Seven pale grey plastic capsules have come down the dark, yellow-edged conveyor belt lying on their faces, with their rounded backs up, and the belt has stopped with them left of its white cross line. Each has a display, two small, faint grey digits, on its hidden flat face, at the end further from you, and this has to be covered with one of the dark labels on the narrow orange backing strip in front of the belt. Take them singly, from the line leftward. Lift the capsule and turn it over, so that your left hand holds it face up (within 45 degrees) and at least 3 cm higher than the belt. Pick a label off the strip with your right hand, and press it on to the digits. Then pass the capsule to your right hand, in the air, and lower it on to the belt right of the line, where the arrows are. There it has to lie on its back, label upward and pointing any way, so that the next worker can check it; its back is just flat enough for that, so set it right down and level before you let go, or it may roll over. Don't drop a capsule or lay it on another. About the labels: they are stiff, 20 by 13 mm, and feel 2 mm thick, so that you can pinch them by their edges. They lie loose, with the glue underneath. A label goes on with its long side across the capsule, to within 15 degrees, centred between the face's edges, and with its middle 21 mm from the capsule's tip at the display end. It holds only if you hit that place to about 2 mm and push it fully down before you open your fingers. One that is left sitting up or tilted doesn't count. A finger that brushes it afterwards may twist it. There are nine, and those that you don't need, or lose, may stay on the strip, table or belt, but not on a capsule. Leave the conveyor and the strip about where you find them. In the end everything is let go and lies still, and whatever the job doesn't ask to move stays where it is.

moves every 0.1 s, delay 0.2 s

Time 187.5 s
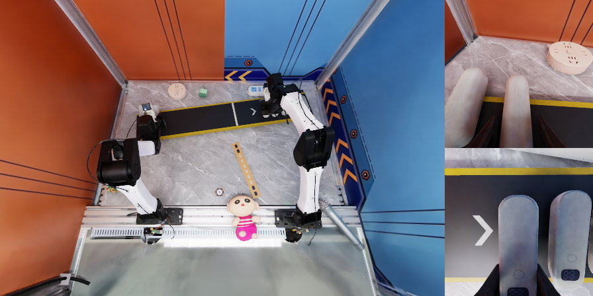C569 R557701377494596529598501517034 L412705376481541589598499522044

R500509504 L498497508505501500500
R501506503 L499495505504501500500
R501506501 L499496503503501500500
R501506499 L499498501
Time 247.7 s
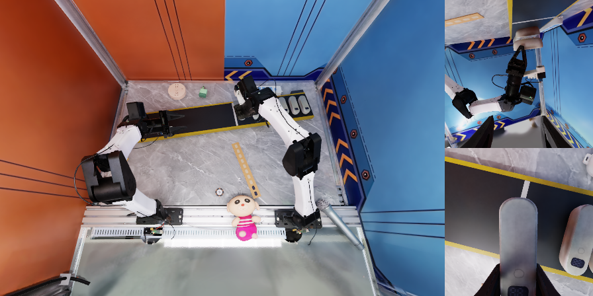C569 R526692371487594532595503531034 L461670346594517528475484595051

R509486502501508500490 L497505502
R502480503504502502490 L497505502
R499479505505500502490 L497504502
R498479506505499503490 L498504502
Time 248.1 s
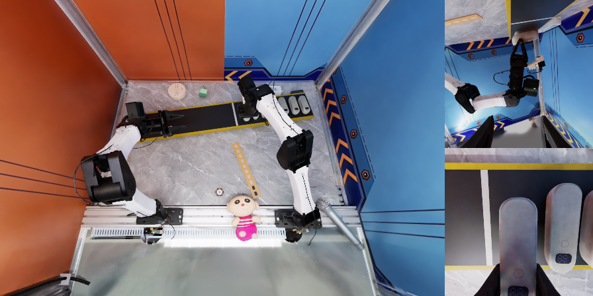C569 R531696370496596527599499517034 L461670346594517528475484595051

R498478506505499503490 L499504501
R497479506505499503490 L500503501
R498481506505499503490 L500503500
R498486503504499502490 L500503500
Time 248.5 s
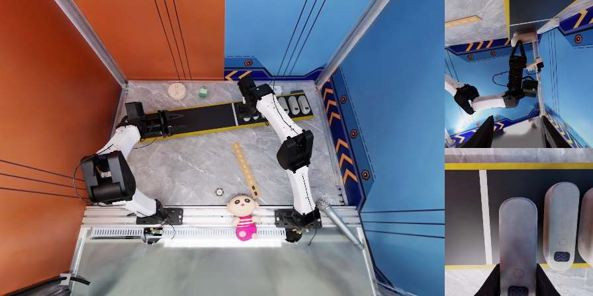C569 R531694371496596528599500517034 L461670346594518529474484595051

R499488502503499502490 L500503500
R498488501503499502490 L500503500
R498489501502499501490 L500503500
R498493501 L500503500
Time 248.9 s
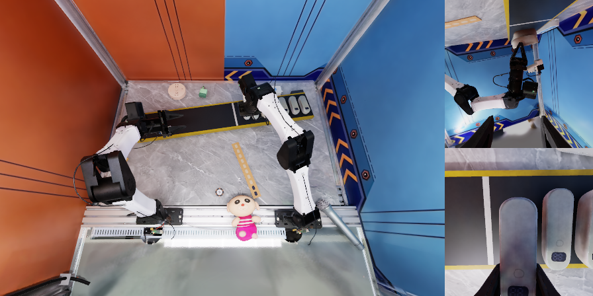C569 R531693371495596529599500516034 L461670346594518529474484595051

R498498501 L500502500
L500502500
hold
R500503499
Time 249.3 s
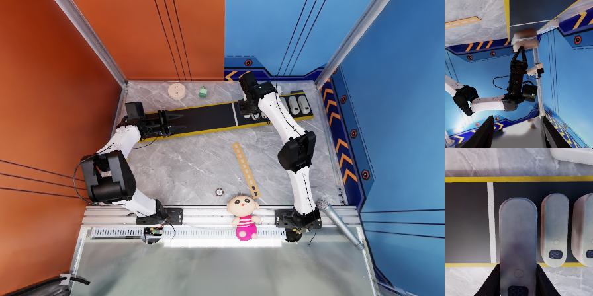C569 R531690372494595531599501517034 L460671346594518529474485595051

R500504498
R500505498
R500505498
R500504499
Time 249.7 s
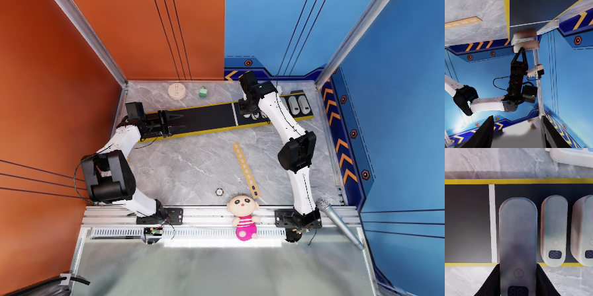C569 R531690372494595531599501517034 L460671346594518529474485595051

R500504500
R500504500
R500505501
R499506502
R499512503
R499517504
R499527504
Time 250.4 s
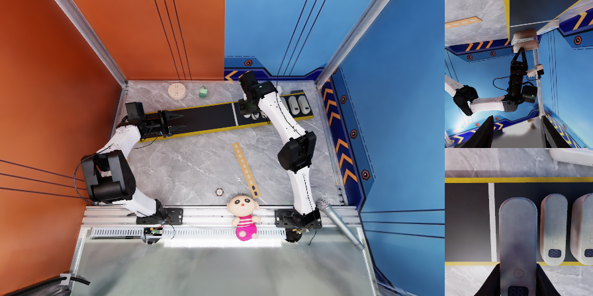C569 R531689372494595531599501517034 L460671346594518529474485595051

R499535503
R500540501
R499536502
R498526505
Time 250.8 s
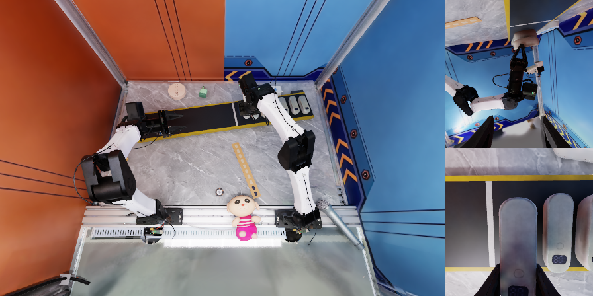C569 R531696371495595529599500517034 L460671346594518529474485595051

R498518506503500501490
R498512505503500501490
R499509503
R500506501
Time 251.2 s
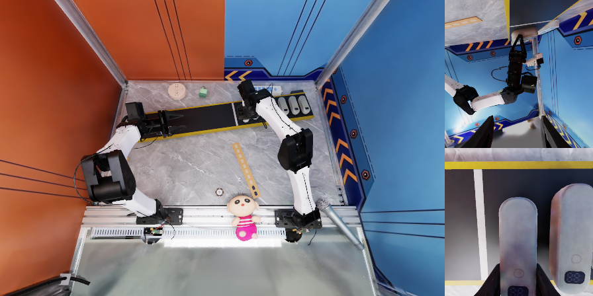C569 R531702372494595531599500517034 L460671346594518529474485595051

R501505499
R501505498
R501505498
R501505498499500500514
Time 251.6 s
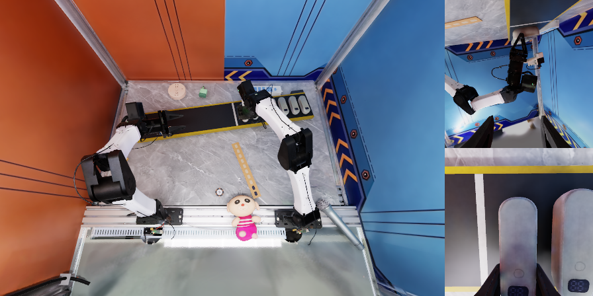C569 R530702373494595531599501517034 L460671346594518529474485595051

R501505498499500500511
R501505498498500500510
R501503498
hold
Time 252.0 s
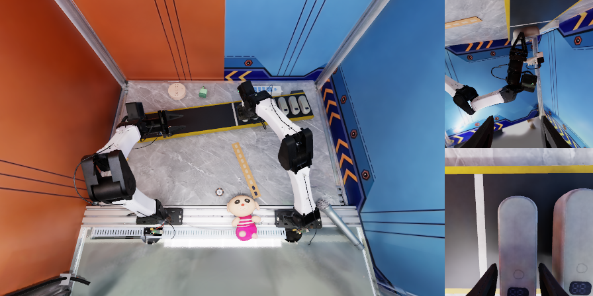C569 R530703373494595531599501517044 L460671346594518529474485595051

hold
hold
hold
hold
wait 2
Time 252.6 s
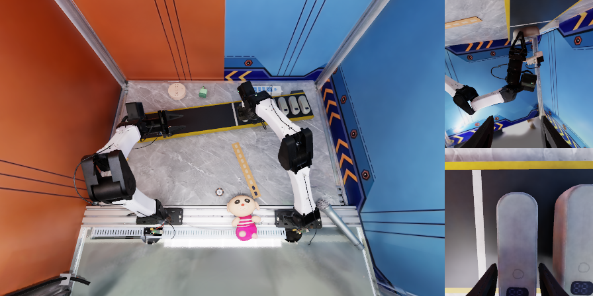C569 R531703372494595531599501517044 L460671346594518529474485595051

R500499499
R500496497
R501484493
R501470489
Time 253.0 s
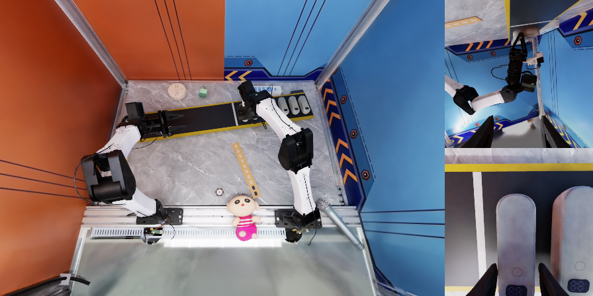C569 R531703372494595531599501517044 L460671346594518529474485595051

R501461487
R500453487
R504444486504500501500
R507440484504500501500
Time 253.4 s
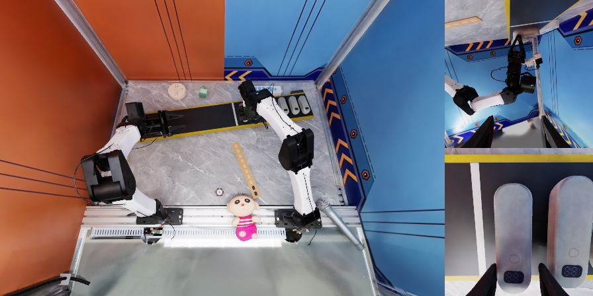C569 R532699370495596528599500517044 L460671346594518529474485595051

R528437480
R547436478
R571447481
R587464484
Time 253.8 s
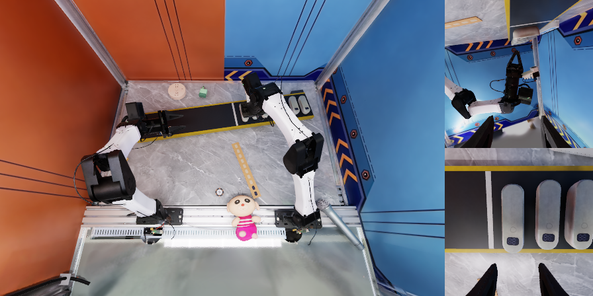C569 R537682366493595531598501518044 L460671346594518529474485595051

R581485487
R567498491498496499500
R539503493498495500500
R517500495500494501500
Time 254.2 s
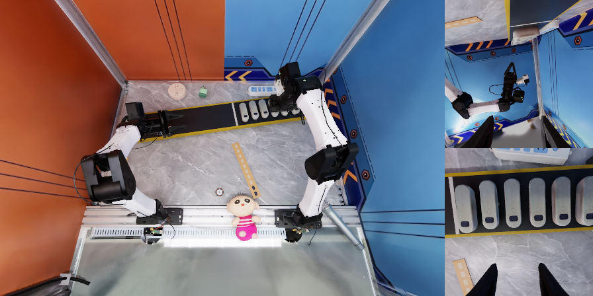C569 R568673364496595531599500511044 L460671346594518529474485595051

R501496496501494501500
R496494496502495501500
R496493497502497501500
R497493497502498501500
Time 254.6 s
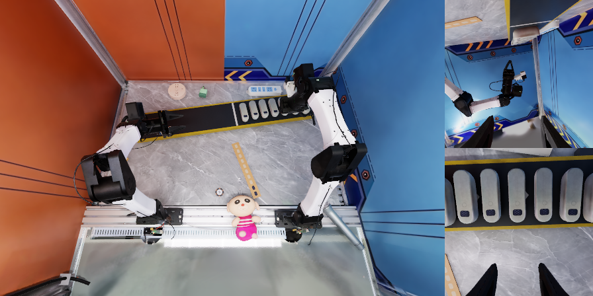C569 R572675364495596529599501515044 L460671346594518529474485595051

R497493497
R497493497
R497494497
R498495498
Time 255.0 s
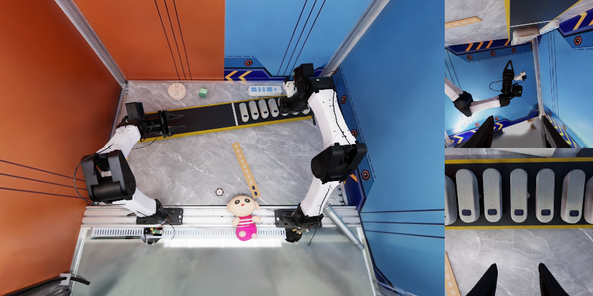C569 R572674363494595529599501516044 L460671346594518529474485595051

R499498500
hold
R499502501
hold
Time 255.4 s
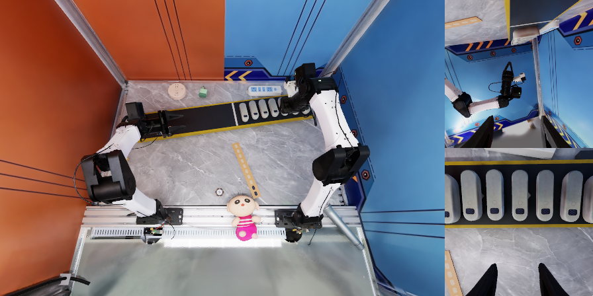C569 R572673363494595531599501517044 L460671346594518529474485595051

hold
hold
hold
hold
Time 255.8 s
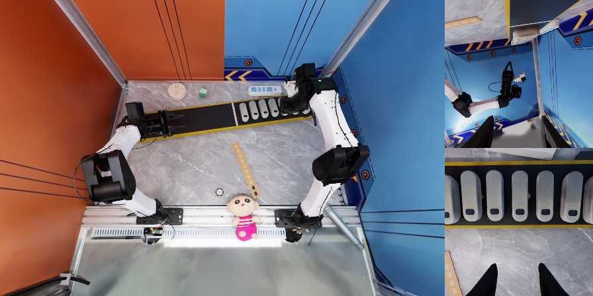C569 R572673363494595531599501517044 L460671346594518529474485595051

hold
hold
hold
hold
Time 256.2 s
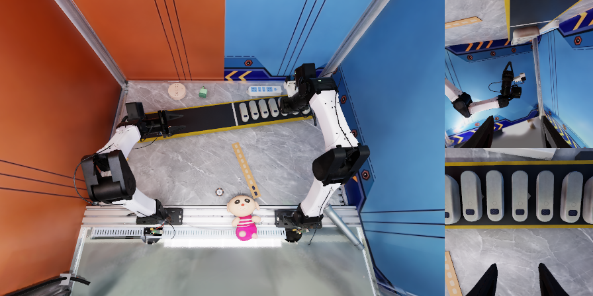C569 R572673363494595531599501517044 L460671346594518529474485595051

hold
hold
hold
hold
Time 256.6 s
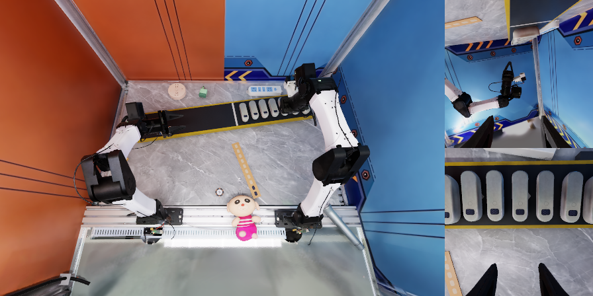C569 R572673363494595531599501517044 L460671346594518529474485595051

hold
hold
hold
hold
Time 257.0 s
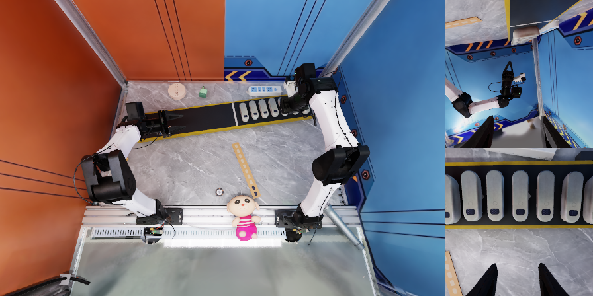C569 R572673363493595531599501517044 L460671346594518529474485595051

done
